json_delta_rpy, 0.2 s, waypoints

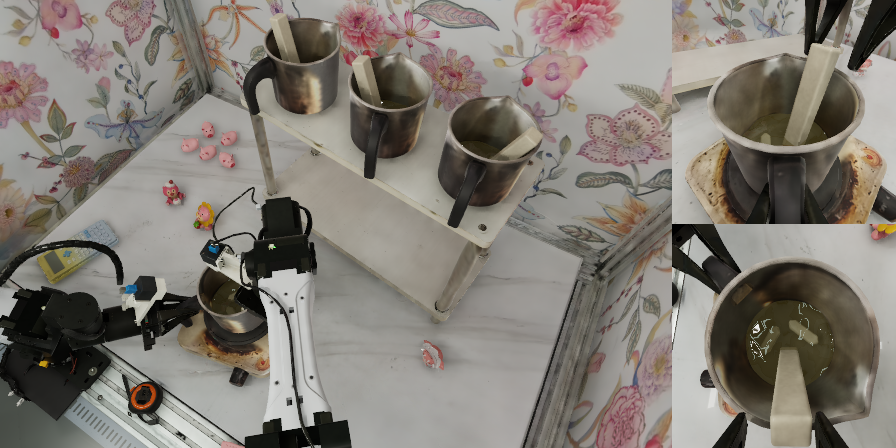R 246 -16 177, -8 48 -88, 99 13 -2, 42. L 181 87 127, 76 -58 -30, -61 -80 1, 18. Camera 51 -301 880, 47 28 -84, 51 -86 0

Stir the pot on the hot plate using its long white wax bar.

{"right": {"position": {"x": 4.9, "y": 6.8, "z": -7.2}, "rotation": {"roll": 0.4, "pitch": -1.1, "yaw": -0.3}}, "left": {"position": {"x": -0.6, "y": 0.7, "z": -2.8}, "rotation": {"roll": 1.3, "pitch": 0.5, "yaw": -0.2}, "grip": 0.00}}
